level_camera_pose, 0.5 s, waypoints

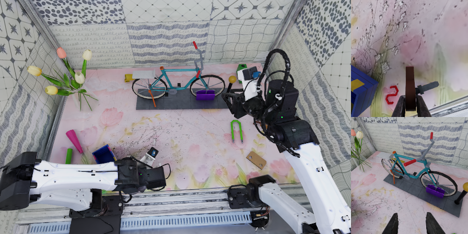R 175 537 410, -54 38 75, 84 16 52, 30. L -147 777 214, -9 89 44, 81 32 -49, 11. Camera 858, -1 86 51, 100 1 0
R544634352446538575584516552030 L463694304491589544581532451011

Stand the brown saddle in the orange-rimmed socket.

L469675333507566575557559443000
